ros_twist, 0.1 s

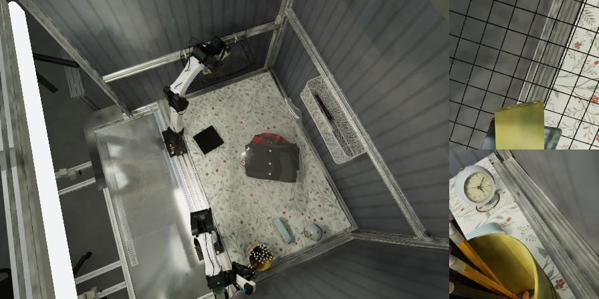R 130 -513 186, 90 -23 -38, -38 -85 -37, 21. L 353 513 306, 29 35 -89, 30 -92 -27, 40. Camera 103 -252 1375, 11 27 -96, 93 -37 0

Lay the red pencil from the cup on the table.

right_twist: {linear: {x: 0.009, y: 0.000, z: 0.000}, angular: {x: 0.00, y: 0.00, z: 0.00}}
right_gripper: {position: 0.020}
left_twist: {linear: {x: 0.002, y: 0.004, z: -0.014}, angular: {x: -0.02, y: -0.01, z: 0.02}}
left_gripper: {position: 0.040}
